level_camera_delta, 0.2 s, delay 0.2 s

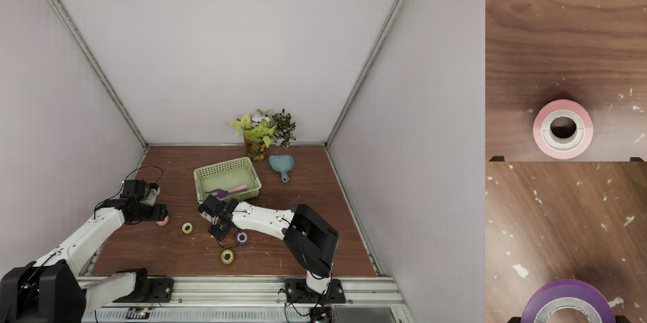R -106 744 265, -26 95 16, 53 0 85, 54. L -382 716 318, 0 94 34, 100 0 -2, 75. Camera 794, -1 76 65, 100 2 0

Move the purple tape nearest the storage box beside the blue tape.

R612475517502504503486 L591487441506534496501
